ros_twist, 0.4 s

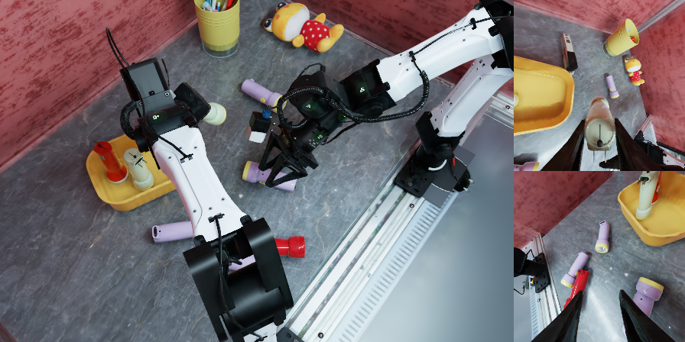R 225 18 131, 27 74 -61, 76 -55 -34, 45. L 399 41 219, 39 -64 -66, -26 -76 59, 35. Camera -27 365 862, 32 -40 -86, -77 -63 0

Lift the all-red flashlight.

right_twist: {linear: {x: -0.156, y: 0.132, z: -0.063}, angular: {x: -0.09, y: 0.28, z: -0.14}}
right_gripper: {position: 0.045}
left_twist: {linear: {x: 0.140, y: 0.086, z: 0.014}, angular: {x: 0.95, y: -0.55, z: -0.76}}
left_gripper: {position: 0.000}
